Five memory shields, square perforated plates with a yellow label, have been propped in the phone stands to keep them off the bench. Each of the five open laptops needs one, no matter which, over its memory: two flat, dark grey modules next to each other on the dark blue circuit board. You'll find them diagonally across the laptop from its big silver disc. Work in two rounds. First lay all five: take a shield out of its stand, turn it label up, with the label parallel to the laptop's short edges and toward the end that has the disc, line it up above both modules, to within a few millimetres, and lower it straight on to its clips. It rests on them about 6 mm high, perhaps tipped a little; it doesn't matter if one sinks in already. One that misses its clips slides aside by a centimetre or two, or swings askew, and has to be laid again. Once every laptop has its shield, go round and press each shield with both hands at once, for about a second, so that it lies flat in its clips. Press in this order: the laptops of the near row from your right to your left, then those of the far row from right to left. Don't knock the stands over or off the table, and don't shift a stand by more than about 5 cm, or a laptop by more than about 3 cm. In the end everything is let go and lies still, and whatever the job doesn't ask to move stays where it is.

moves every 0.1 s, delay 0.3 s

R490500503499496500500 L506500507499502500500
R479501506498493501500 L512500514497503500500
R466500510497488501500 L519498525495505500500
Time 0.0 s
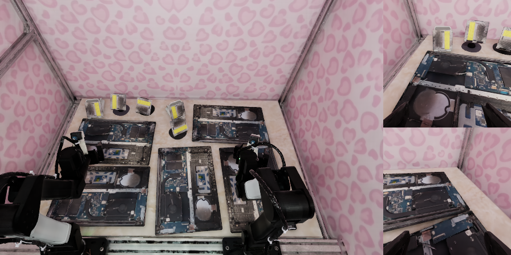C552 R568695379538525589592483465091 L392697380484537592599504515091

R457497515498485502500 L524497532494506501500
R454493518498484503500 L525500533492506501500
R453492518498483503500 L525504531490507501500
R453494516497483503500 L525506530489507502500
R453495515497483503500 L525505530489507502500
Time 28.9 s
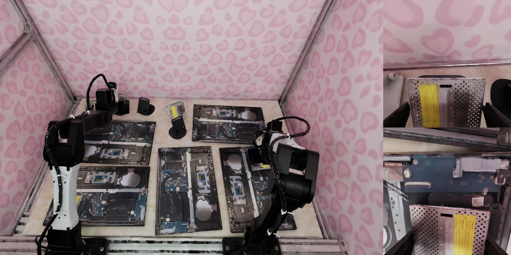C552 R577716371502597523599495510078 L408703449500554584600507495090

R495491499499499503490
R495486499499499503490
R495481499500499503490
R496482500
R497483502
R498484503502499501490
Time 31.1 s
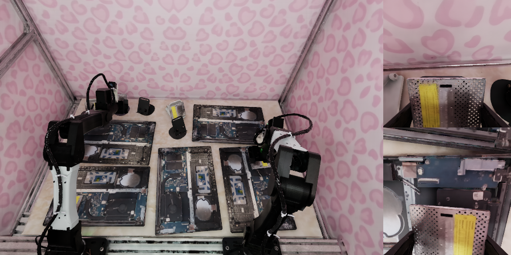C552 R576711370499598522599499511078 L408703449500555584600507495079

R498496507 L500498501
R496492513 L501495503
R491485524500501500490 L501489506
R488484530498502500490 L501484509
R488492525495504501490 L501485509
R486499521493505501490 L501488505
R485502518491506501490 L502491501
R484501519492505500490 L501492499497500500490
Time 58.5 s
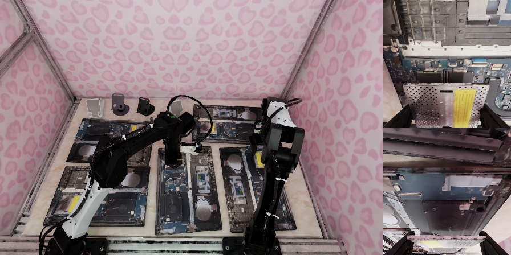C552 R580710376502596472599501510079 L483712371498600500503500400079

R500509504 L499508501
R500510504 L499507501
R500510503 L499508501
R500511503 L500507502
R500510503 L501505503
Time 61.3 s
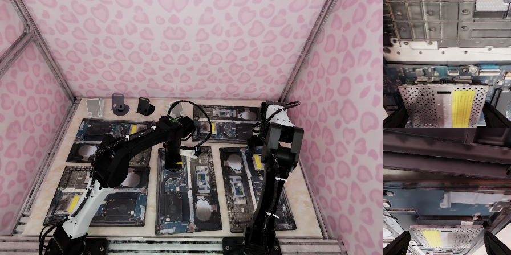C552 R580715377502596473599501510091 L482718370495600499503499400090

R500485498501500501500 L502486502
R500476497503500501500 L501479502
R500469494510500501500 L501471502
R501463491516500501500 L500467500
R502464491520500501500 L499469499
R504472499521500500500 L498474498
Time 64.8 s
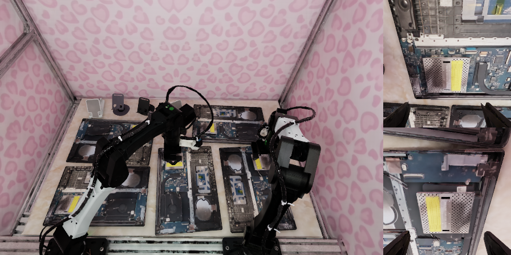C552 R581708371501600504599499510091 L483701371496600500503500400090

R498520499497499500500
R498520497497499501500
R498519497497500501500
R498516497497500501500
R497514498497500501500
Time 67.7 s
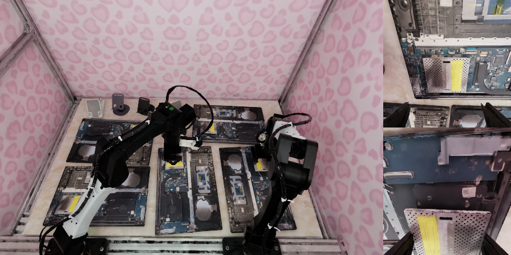C552 R580712367500600500600500502079 L483701371496600500503500400090

R503480473502529500490
R503482474503529500490
R503483474503529500490
R503484474503530500490
R503485475503530499490
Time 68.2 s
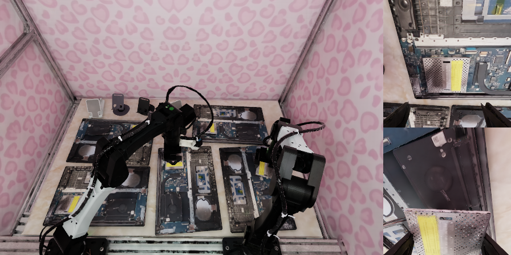C552 R580706355501600499595499469079 L483701371496600500503500400090

R502488474503529499490
R502489474503529499490
R503491474503529499490
R503493475503529499490
R503495475503529499490
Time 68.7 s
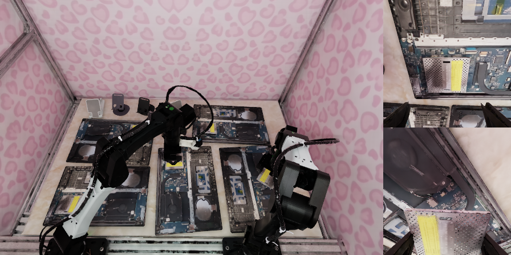C552 R581703345501600499580499440079 L483701371496600500503500400090

R503497475503529499490
R503498475503529499490
R504500475503529499490
R503501476503528499490
R504502479503526499490
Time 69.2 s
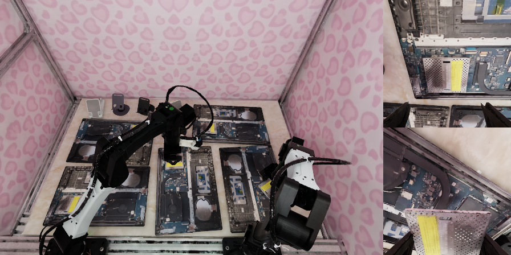C552 R581704333501600499555499416079 L483701371496600500503500400090

R503501486503520499490
R504502490503516499490
R503503493503513498490
R504503494503512498490
R505502497503510498490
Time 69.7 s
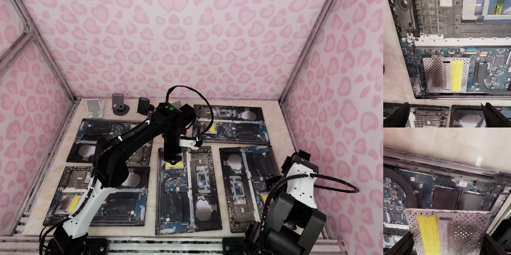C552 R581706322500600498526498403079 L483701371496600500503500400090

R506500500504508497490
R506502502504505497490
R505503503504504497490
R506504503504503497490
R506501504504502497490
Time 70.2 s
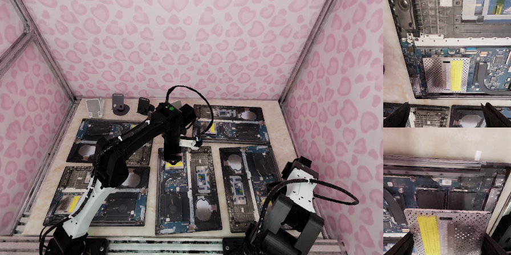C552 R580709319499600497514497401079 L483701371496600500503500400090

R506498505504502497490
R506496506504502497490
R506496505503501498490
R506496505503501498490
R505496504503501498490
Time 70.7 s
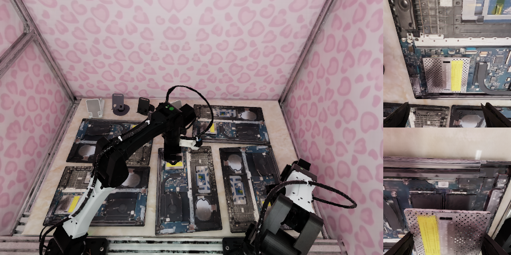C552 R580711318500600497512497401079 L483701371496600500503500400090

R505496505503500498490
R504496504503500498490
R503497503
R502498503
R501498502
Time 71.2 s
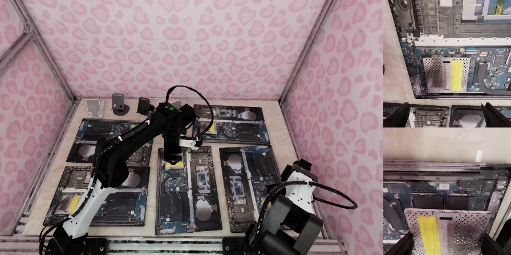C552 R581711318501600499511499401079 L483701371496600500503500400090

R501499502
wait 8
R500503500
R500505501502500501490
R500509501503501501490
R499512500504501501490
R497515497503501502490
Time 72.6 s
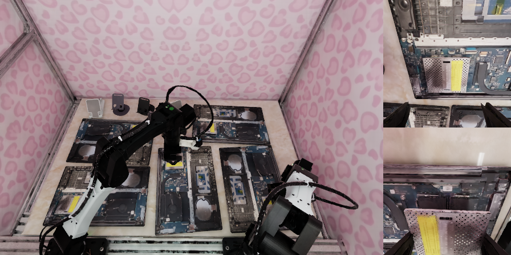C552 R582710320502600501510501401079 L483701371496600500503500400090

R496512496
R497510497
R497510497
R497511495
R496512494
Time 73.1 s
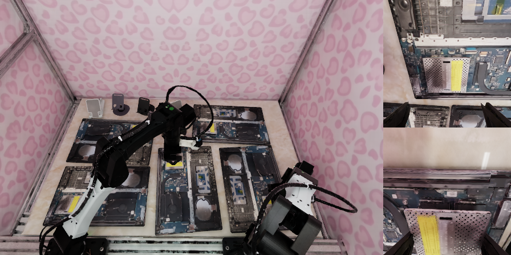C552 R583712321502600506509506401079 L483701371496600500503500400090

R496511494
R495511494
R495510493
R495509493
R495509493
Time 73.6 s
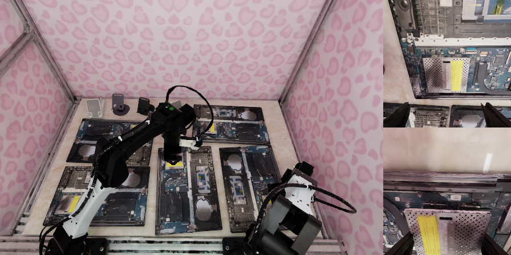C552 R583713322503600508510508401079 L483701371496600500503500400090

R495509493
R495509493
R497506496
hold
hold
hold
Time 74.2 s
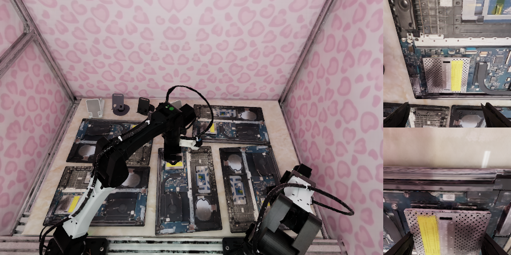C552 R582716320501600506509505401079 L483701371496600500503500400090

R500500500501501500514
R500500500501501500513
R500500500500500499510
hold
R500494499 L511497495499498497460
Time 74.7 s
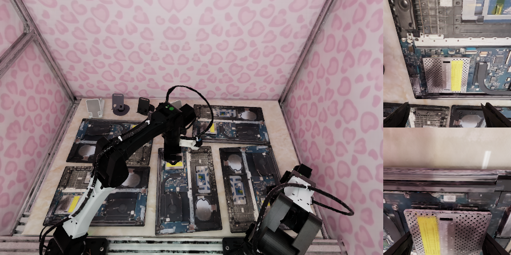C552 R582716320501600506509506401086 L483701371496600500503500400090

R500489499 L521494489498497494460
R500482499 L533492483496495490460
R501476500 L541493476494494488460
R502472501 L544495473492492487460
R501479500 L531499479493493490478
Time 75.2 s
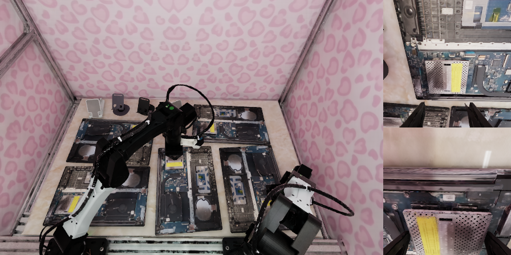C552 R582715320501600506509506401091 L486699371499600501504501400047

R500480498499499500500 L531499481493492490500
R499479497500498501500 L535499482494492488500
R501474499501497500500 L542497480493491486500
R501478500501497500500 L534497484495493488500
R500483499502494501460 L537497482495493487500
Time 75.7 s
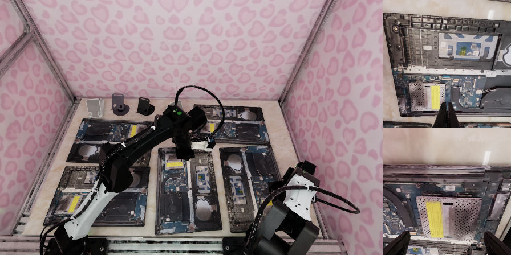C552 R582709320501600507509506401091 L499697362512599495509494401000

R499487499503490502460 L539497482495492486500
R500486500505488501460 L545492480495491484500
R501487502505489500460 L538485485497493485500
R501487503506488500460 L541480485497493484500
R501488503507487501478 L542481484497492483500
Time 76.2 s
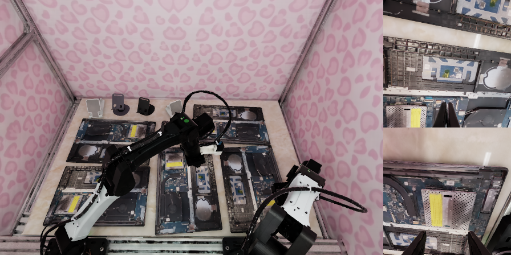C552 R582704319500600508514508401047 L510700355523597490517486402000

R501488503508486501500 L546482481496491481500
R501489504506488500500 L536483486497493484500
R501489505507487500500 L541478485498494482500
R501489505507486500500 L546473487499493480500
R502489504508485501500 L550474484498492478500
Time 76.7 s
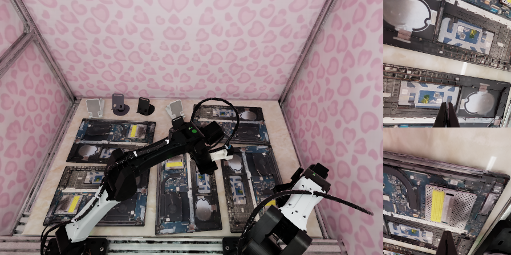C552 R583702318497599514526514404000 L523702347534593487523479405000

R501490505507488500500 L540474486498494482500
R501490505507487500500 L542473485498494481500
R500491505508486501500 L545471486498493479500
R501491504508485501500 L549475484498492478500
R500492505507488501500 L540474487498494481500
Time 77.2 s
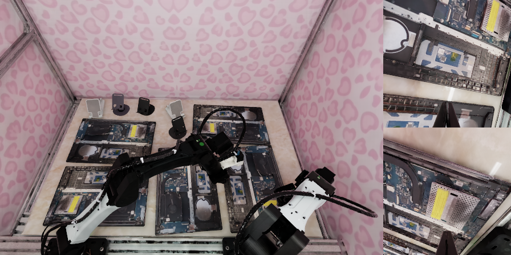C552 R583701318493598520539521410000 L537703339548587487527471408000

R500493505507487501500 L544471486499494480500
R500493505507486501500 L546472488498493479500
R501493504508485501500 L550478485497492478500
R500493505507488501500 L539484488498494482500
R500493505507488501500 L541490487498494483500
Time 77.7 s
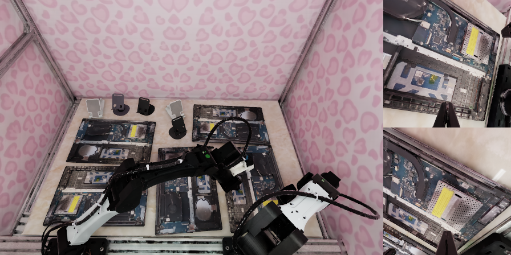C552 R583701318490596525549526417000 L549703334560579488530464411000

R500494505508486502500 L543497488497493483500
R500494505508485502500 L547500488497491482500
R500494505507488502500 L539499491498493485500
R500496506507489501500 L536496493499493485500
R500498506507490501500 L534490497499493484500
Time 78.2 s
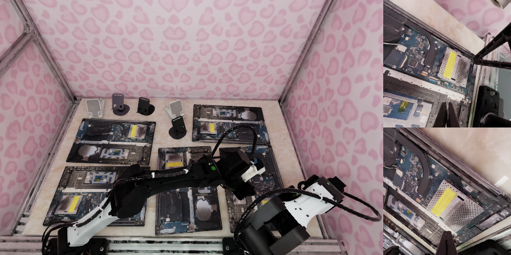C552 R584701318485595529560532426000 L563701327572568490529456415000

R500500505507491501500 L535486499500493483500
R499500505506492501500 L530485501501494485500
R499504505505494501500 L523489501501496487500
R498508504503496501500 L517491502502498489500
R497510503503498502500 L514492504502498490500
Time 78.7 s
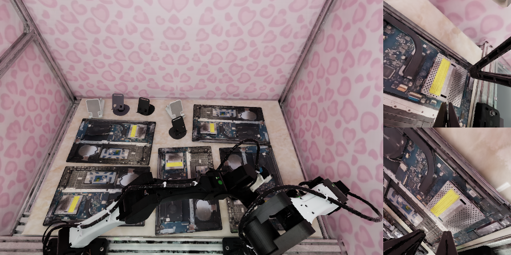C552 R584702318481593532567536435000 L572707322578562492531449420000

R497510503502499502500 L512496504502498492500
R498508503502499502500 L510499504502499493500
R498507503502499502500 L509502503502499494500
R498508503502499502500 L508502502502499494500
R497506503502499502500 L508499502502499494500
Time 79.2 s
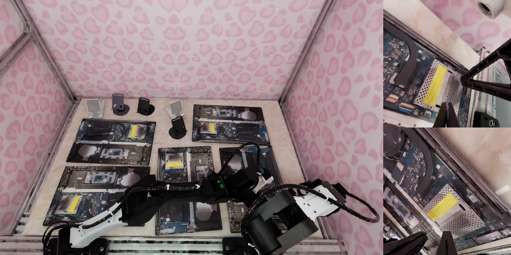C552 R584705319480592532569537438000 L575708321581558493531448421000

R497504503502499502500 L508497502502499494500
R497501503502499502500 L507497502502499494500
R497500503502499502500 L507498502502499494500
R496500502502499502500 L507498502502499495500
R495500502502499503500 L507497502502499495500
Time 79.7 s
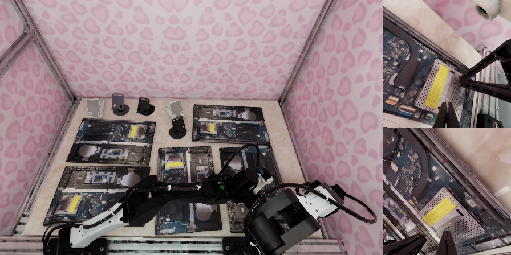C552 R585708319480592533570537438000 L575709322582557493530448420000

R496500501 L506497501502499495500
R497500501 L505496500501500496500
R498499500 L503495500501500497500
L502496500
L501497500
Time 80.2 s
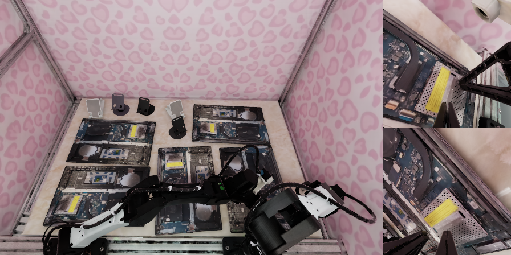C552 R584708319479592534570539440000 L577710322583555495530448420000

hold
hold
hold
R499503500 L500503500
R499506500 L500506500
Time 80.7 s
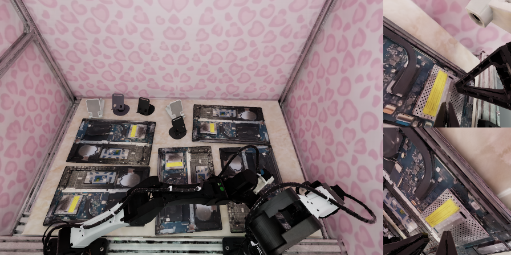C552 R584708320478591534570539440000 L577709322585553495528448420000

R499510500 L501510500
R500513501 L502513500
R501514502 L502515500
R503513503 L502513500
R503511501499501498500 L501510500
R504509500498501498500 L500509500500500501500
R503512495496501498500 L497518500499500503500
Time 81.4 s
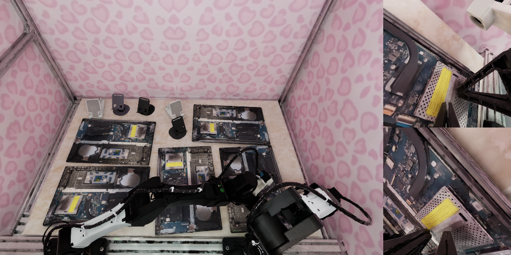C552 R583712319477591534569540440000 L577714322584555495529448420000

R503515491493501497500 L494526499498500505500
R501515489492500498500 L493527499498500506500
R502515488492500497500 L491531498498500507500
R502515487491500498500 L490536497497500509500
R501516485490500498500 L488540497497500510500
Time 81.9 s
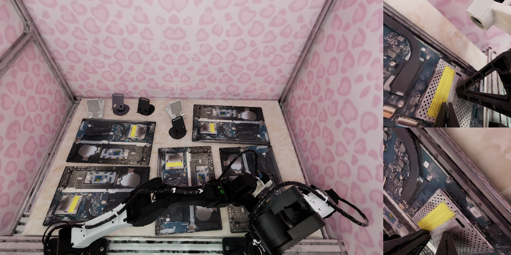C552 R583715318477592533569539439000 L578715322584554495529448420000

R500518485490500498500 L487543497497500511500
R500519483489500498500 L486546497497500512500
R500519483489500498500 L486546496497500512500
R500520483488500497500 L485549496496500513500
R500520482488500497500 L483552496496500514500
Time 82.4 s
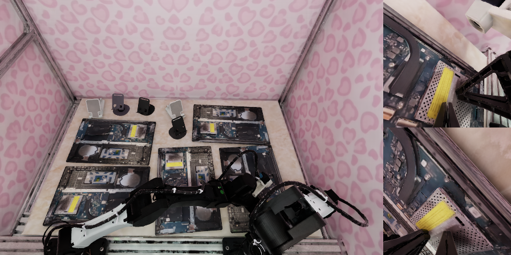C552 R583715318477592533569539439000 L578715322584553495528448420000

R500521481488500497500 L482555496496500515500
R501522480488500497500 L482555496496500515500
R500522481488500497500 L482555495496500515500
R500521481488499497500 L482555495496500515500
R500521481488499497500 L482555495496500515500
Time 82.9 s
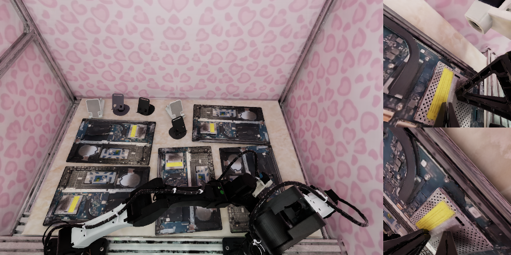C552 R583715318478592533569539439000 L578715322585553495528447420000

R501521481488500497500 L481555495495500515500
R500521481488499497500 L481555495495500515500
R500521481488499497500 L481555495495500516500
R500521481488499497500 L481555495496500516500
R500521481488499497500 L481555495496500516500
R500521481488499497500 L481555495496500516500
R500521481488499497500 L481555495496500516500
R501514488491500497500 L485541496496500512500
R501506494495500498500 L489526497497500509500
R502505495496500498500 L490522497498500508500
R502500499498501499500 L494508499499500505500
R503494504501501499500 L498494500499501502500
R503493505 L499492500
R504485505 L498484500
R504477504 L498476500
R507465508502498499500 L492465501
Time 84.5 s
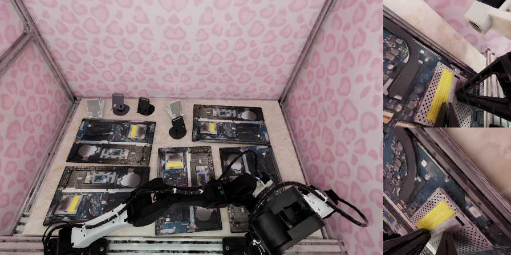C552 R583715318478592533569539439000 L578715322585552495528447420000

R508457512501496500500 L487453503499499500500
R503462519501491501500 L473452506499499500500
R496471525501487503500 L464450509499498499500
R490481527500484505500 L459452513498498497500
R493488518500489504500 L473457514499498495500
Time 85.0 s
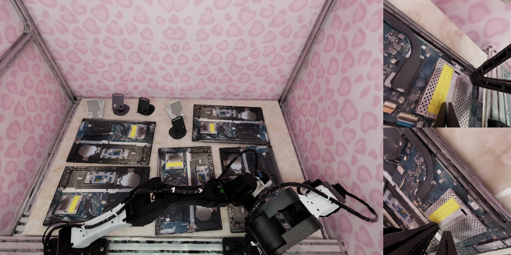C552 R586703322479591535572538442000 L574714321582557494531447421000

R488489520501489502500 L474460515499498494500
R479489523501488502500 L471464513499498495500
R473488530502485502500 L462467511497499496500
R480489525501490502500 L472463510498499495500
R479491523501492502500 L473459513499499493500
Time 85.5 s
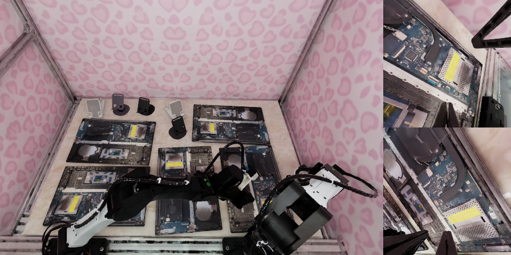C552 R582699330469590530578542454000 L561709325580560496536447423000

R474493524501492502500 L471461513498499494500
R467493527502490502500 L463466511497499496500
R474494525502492501500 L471468511498499496500
R475494525503494501500 L470469512498498496500
R473495527503494500500 L468471511497499496500
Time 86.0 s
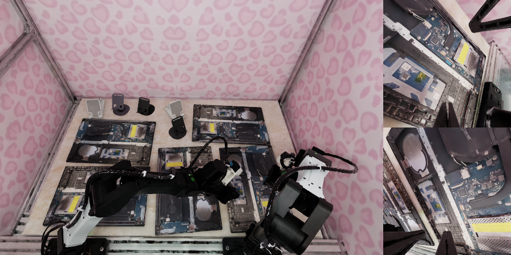C552 R568697339460589522585545472000 L545707329579562497541444427000

R467495529504493501500 L461473511496498498500
R473495527504495501500 L468473511497499497500
R473495527504496501500 L468474511497499498500
R470496528504496500500 L465478508496499499500
R464496530505494500500 L458483509495499501500
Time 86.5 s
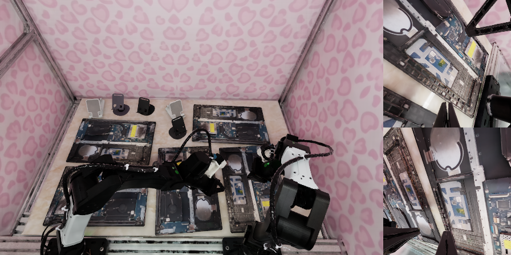C552 R556697344455588517587547483000 L533704334578562498544442432000

R471496527505495501500 L464484507495499501500
R471496527505497501500 L464484508495499501500
R467496528505496501500 L463486507495500501500
R461496529505495501500 L457487507494500502500
R467495527506496501500 L463487507495500501500
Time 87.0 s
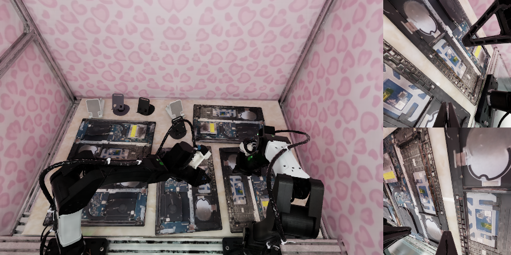C552 R542697350452587512587549493000 L519700341578563501550439438000

R468496527506497501500 L464488506495500502500
R464496527506497502500 L463490506494500502500
R458496529506496502500 L458492507493499503500
R464495526506497502500 L463492506493499502500
R464495527506497502500 L464492506493499503500
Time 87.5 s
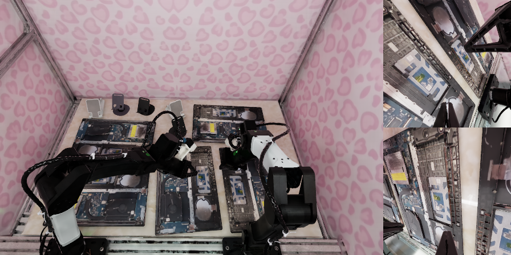C552 R529698355451587508587550501000 L507699347576565501554438444000

R462495527506497502500 L465493506492499503500
R456496528506496502500 L461493509490498503500
R462496524506497502500 L467490509492498502500
R462495524506498502500 L472489513492498502500
R460495524506498502500 L477490515491498502500
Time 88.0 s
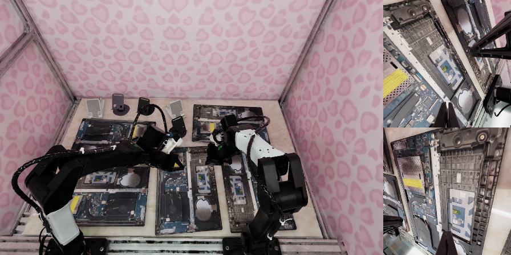C552 R515699360449586504586551508000 L493701354572569501562437453000

R454496526506497502500 L476493519489497503500
R460496522506497502500 L478501514489497504500
R463498521506498502500 L485509510487497505500
R467499520505499501500 L494510506487497504500
R467499521506499501500 L499508509488497503500
